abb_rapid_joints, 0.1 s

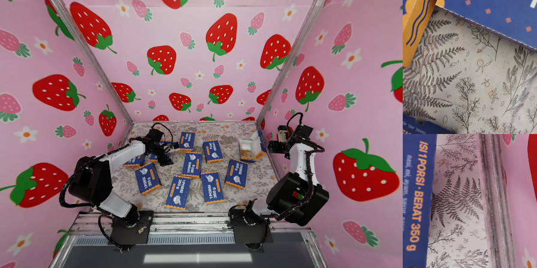R joints -36 84 72 -46 -12 -28, 318 -493 199, 54 -13 -83, -11 -99 8, 74. L joints -18 96 64 -41 19 51, 319 146 97, 16 -40 -90, -94 -33 -2, 89. Camera -73 -51 800, 64 -1 -77, -1 -100 0
T_ROB_R: MoveAbsJ [-35.8,84.0,71.8,-46.2,-12.4,-28.4], vmax, fine, tool0;
T_ROB_R: g_MoveTo 73.9;
T_ROB_L: MoveAbsJ [-17.8,95.8,64.3,-41.5,19.1,50.7], vmax, fine, tool0;
T_ROB_L: g_MoveTo 89.1;

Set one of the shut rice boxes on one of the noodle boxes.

T_ROB_R: MoveAbsJ [-34.9,95.8,82.9,-52.8,-2.8,-39.0], vmax, fine, tool0;
T_ROB_R: g_MoveTo 74.2;
T_ROB_L: MoveAbsJ [-21.0,97.0,61.2,-35.8,25.4,63.1], vmax, fine, tool0;
T_ROB_L: g_MoveTo 89.8;
